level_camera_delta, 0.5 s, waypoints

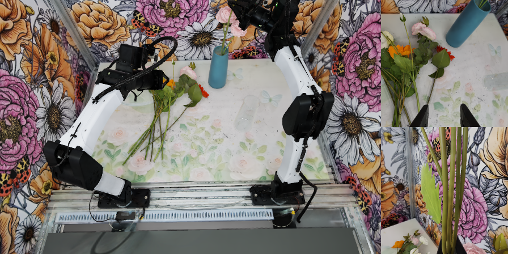R 131 428 712, -80 -13 58, 59 -9 80, 6. L -119 606 535, 46 67 58, 88 -33 -32, 35. Camera 888, -2 88 48, 100 2 0

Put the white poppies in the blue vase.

R501502501499500500494 L487587483460488536501
